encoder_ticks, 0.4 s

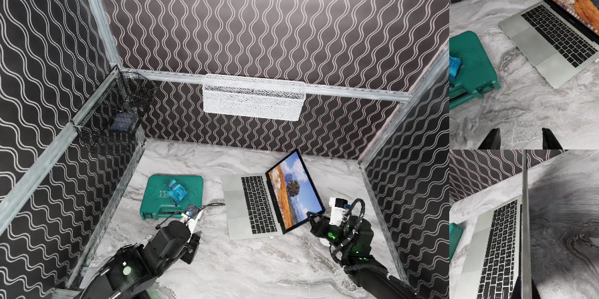R joints 2 72 25 21 -26 25, 348 -222 126, 79 46 -40, 19 -81 -55, 3. L joints -44 40 44 -46 -15 -13, 204 175 205, 70 -29 -65, -39 -92 -1, 37. Camera -60 76 876, 67 5 -74, 11 -99 3
2072,2862,2329,2284,1754,2328,3,1551,2508,2551,1529,1872,1897,37

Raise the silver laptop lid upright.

1937,2958,2460,2129,1475,2053,0,1551,2496,2544,1532,1888,1912,36
